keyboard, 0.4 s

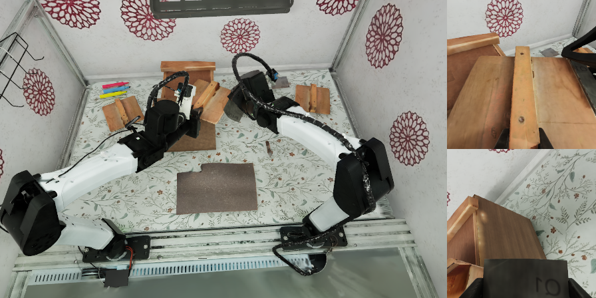R 48 633 593, -24 57 79, 69 67 -27, 63. L -93 611 521, 41 34 84, 90 -1 -44, 19. Camera 861, -2 85 53, 100 2 0

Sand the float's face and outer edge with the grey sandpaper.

R> a18 r4 s35 j1 x6 L> x19
